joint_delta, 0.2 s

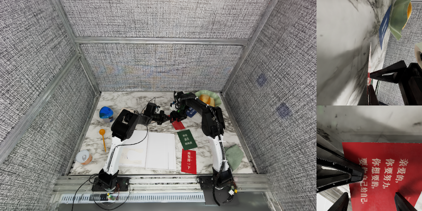R joints 20 134 113 -69 -20 -3, 404 -96 35, -12 32 -94, 36 -87 -34, 64. L joints -26 135 79 22 48 -68, 431 -57 31, 15 -92 -37, 13 -35 93, 1. Camera -141 52 868, 64 -2 -77, -2 -100 2

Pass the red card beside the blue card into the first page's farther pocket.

R490507551432516490513 L499490496486495499499
